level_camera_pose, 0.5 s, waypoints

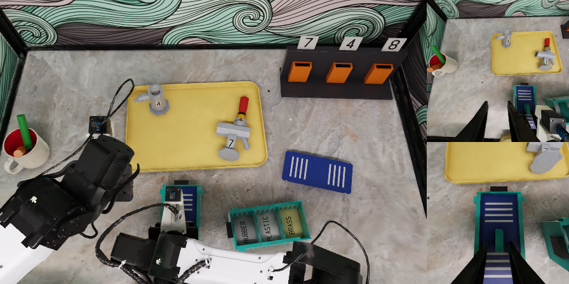R -78 827 182, 0 82 57, 100 0 0, 35. L -190 662 255, -2 80 60, 100 1 2, 35. Camera 901, 0 90 43, 100 0 0
R481707296500582557600500500035 L452666314498580560600501502035

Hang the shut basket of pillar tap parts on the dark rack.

R481709298501582558600499500035 L453666314498580560600501502035
